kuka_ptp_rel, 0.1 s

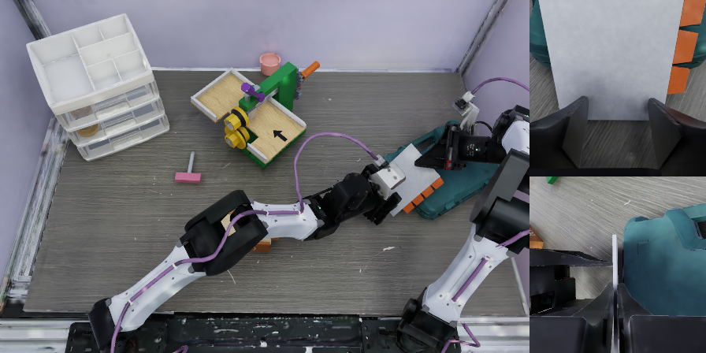R joints -30 116 87 -59 -58 -40, 376 -369 110, 43 73 -53, 36 -68 -64, 3. L joints -62 148 103 28 -2 0, 325 -298 35, 47 -83 -29, -87 -50 1, 56. Camera -153 4 980, 49 -1 -87, -1 -100 0

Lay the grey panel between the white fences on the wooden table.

R: PTP_REL {A1 0.09, A2 0.40, A3 0.37, A4 -0.63, A5 0.55, A6 0.14}
R: GRIP(0.0)
L: PTP_REL {A1 -0.04, A2 -2.84, A3 -4.22, A4 -0.06, A5 -0.09, A6 0.08}
L: GRIP(55.9)
